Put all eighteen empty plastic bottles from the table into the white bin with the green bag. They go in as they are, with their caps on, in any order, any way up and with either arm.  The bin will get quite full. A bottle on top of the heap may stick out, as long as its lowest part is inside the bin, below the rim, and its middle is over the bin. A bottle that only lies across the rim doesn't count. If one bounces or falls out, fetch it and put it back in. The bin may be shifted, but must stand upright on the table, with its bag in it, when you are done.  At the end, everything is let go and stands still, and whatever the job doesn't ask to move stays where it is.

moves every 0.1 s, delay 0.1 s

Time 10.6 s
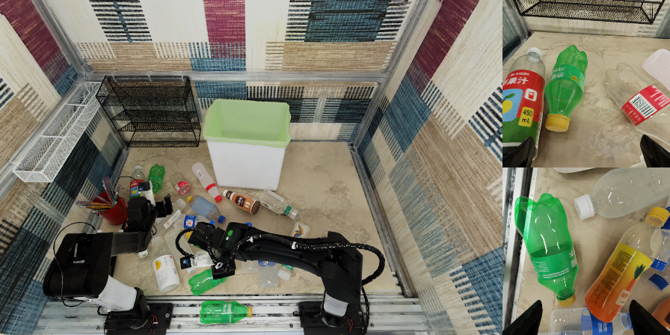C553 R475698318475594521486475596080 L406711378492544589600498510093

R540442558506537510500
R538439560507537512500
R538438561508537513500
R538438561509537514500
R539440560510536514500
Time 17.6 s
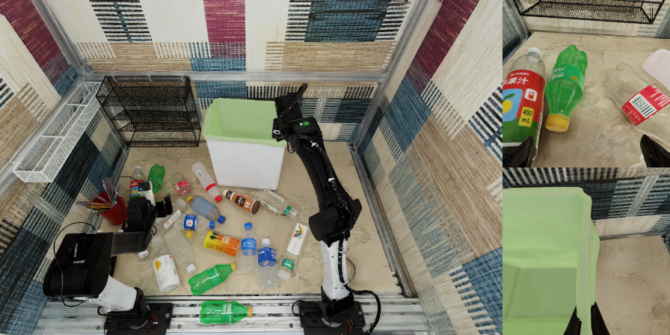C553 R532654412510567573599498488008 L406711378492544589600498510093

R508496503
R519501509501505502492
R529502512501506503493
R547502510501509503492
R563501506501512502492
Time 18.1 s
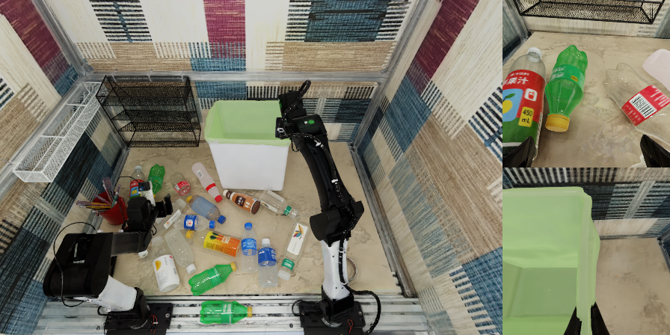C553 R536653412509569572599498490008 L406711378492544589600498510093

R575497497502515500492
R578494492503517499492
R574493484504519499492
R568493480505520500492
R561494473505522501492
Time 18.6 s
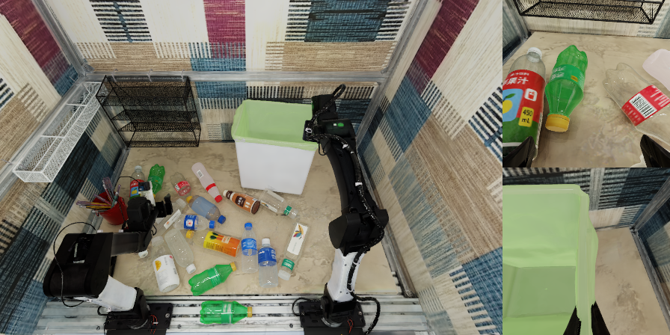C553 R562654404520570568597496476008 L406711378492544589600498510093

R558493468505524500492
R553493461506527500492
R550493456506530500492
R546493451506533500492
R543493449506534500492
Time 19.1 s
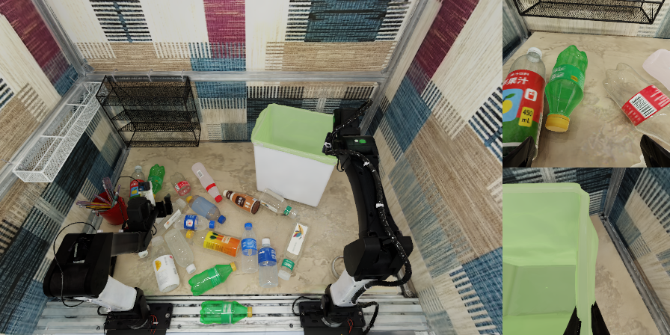C553 R577653385534570563590495457008 L406711378492544589600498510093

R539494446506535500492
R536494443506536499492
R533494441506537499492
R530494439505537498492
R526495440505535498492
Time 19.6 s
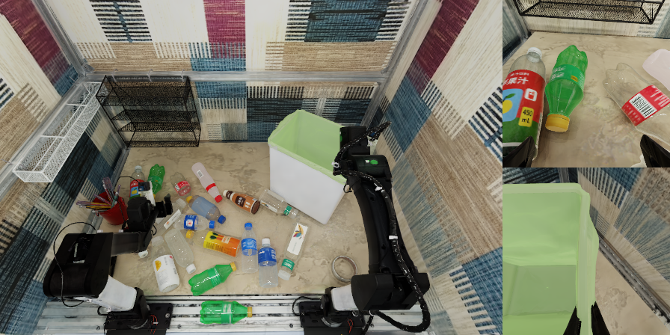C553 R585652362552570550573495432008 L406711378492544589600498510093

R522496442505532498492
R519500450505528498492
R518502457505525497492
R515502470505521497492
R514501480504517496492
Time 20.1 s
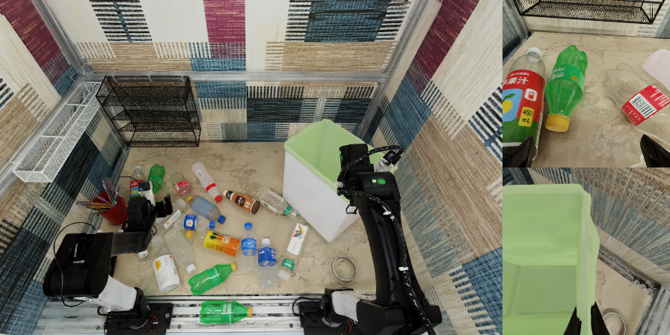C553 R587652343561570538556496417008 L406711378492544589600498510093

R512500489503514496492
R512501494503512496492
R511500497503511496492
R511501498503511495492
R511499499502510495540
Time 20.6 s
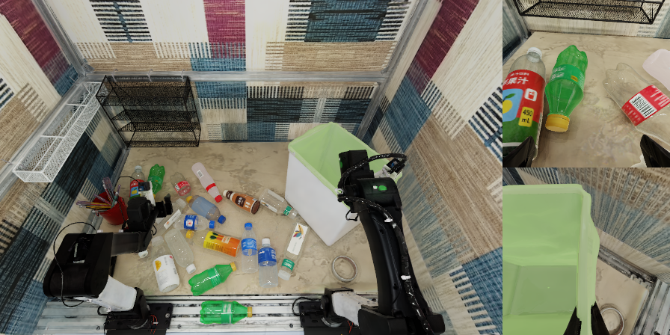C553 R587653341562570537553497415008 L406711378492544589600498510093

R511498500502510495540
R509498502503509497531
R504500505505508500500
R502501507505507501500
R502501507505507502500
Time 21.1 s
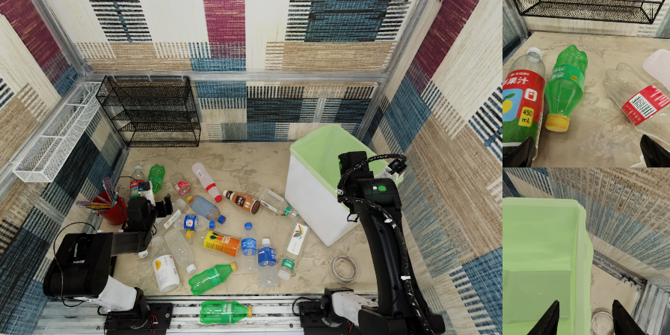C553 R590652339567566533550492414049 L406711378492544589600498510093

R501502507505507502500
R500502506505506503500
R500499504505504503500
R500497502504503502500
R500497502503502501500
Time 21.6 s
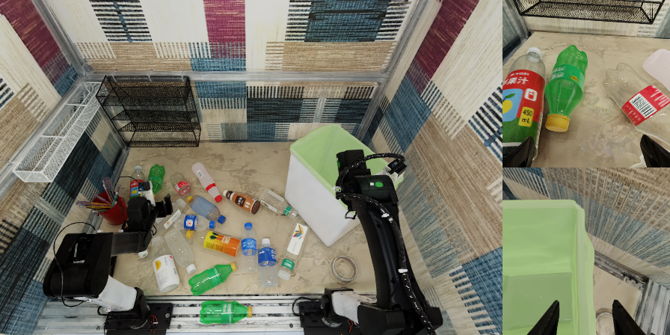C553 R590653340568566531546494411049 L406711378492544589600498510093

R500497502
hold
hold
hold
hold
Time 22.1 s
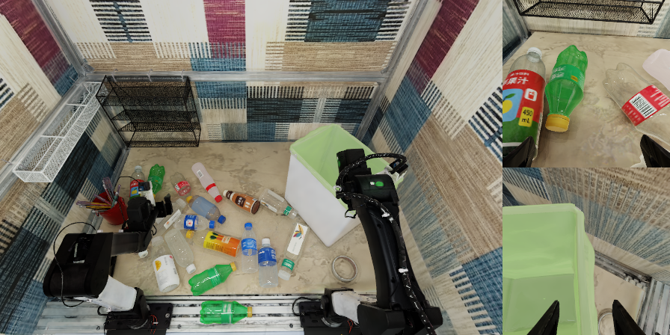C553 R590653340568566532545496411049 L406711378492544589600498510093

hold
R498492499500497499500
R496484498500494499500
R487467495500485497500
R477456492497477495500
R463459492494469493500
R455468493490465491500
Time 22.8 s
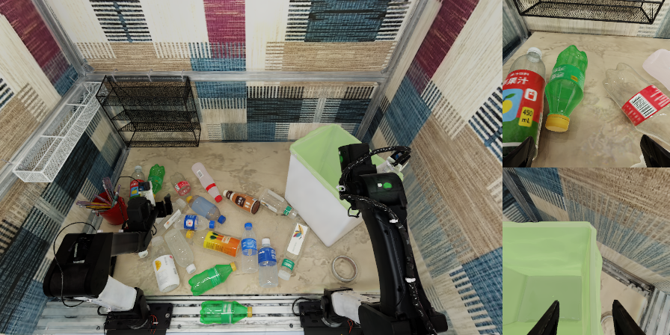C553 R584638341563561547560499420049 L406711378492544589600498510093

R444490498485462488508
R437502504483461486508
R432514509481462483514
R430518512482464482510
R430522513482466481515
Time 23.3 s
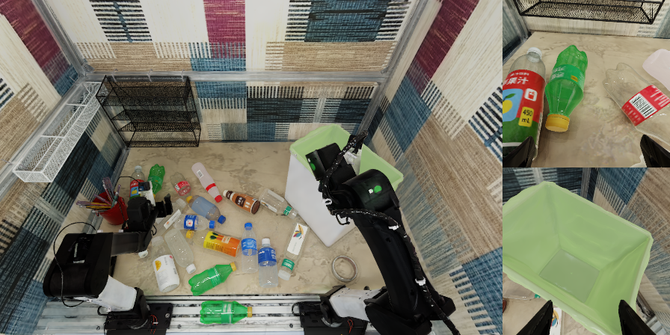C553 R557636345542563565590479463065 L406711378492544589600498510093

R431524514482467480511
R433530515480469481516
R433535516478469481510
R435544517474469484512
R435550517472468487508
